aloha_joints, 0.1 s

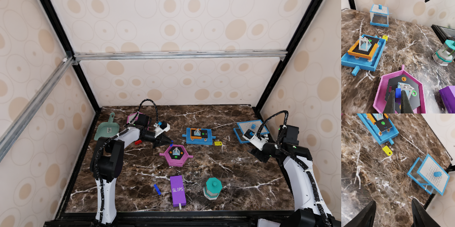R joints -17 73 64 -47 -23 -65, 329 -337 197, 60 23 -77, 70 -62 36, 51. L joints -12 122 85 -29 66 52, 407 57 112, -4 -93 -37, -98 -4 20, 6. Camera -109 38 907, 67 2 -74, 2 -100 -1
[-0.211, 2.133, 1.492, -0.514, 1.155, 0.901, 0.07, -0.296, 1.277, 1.122, -0.824, -0.408, -1.133, 0.55]

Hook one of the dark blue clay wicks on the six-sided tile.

[-0.232, 2.175, 1.466, -0.307, 1.224, 0.929, 0.00, -0.296, 1.277, 1.122, -0.824, -0.408, -1.133, 0.55]
